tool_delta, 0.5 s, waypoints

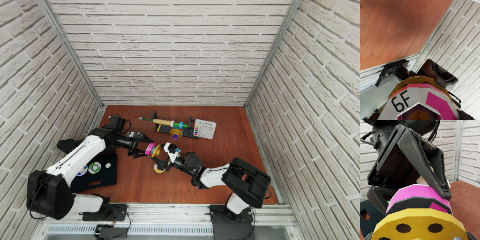R -106 665 337, -90 -8 43, 43 6 90, 76. L -150 658 357, 89 47 -2, 40 -75 53, 66. Camera 881, 0 78 63, 100 0 0

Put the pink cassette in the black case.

R506501503499502500493 L504506485499499500493
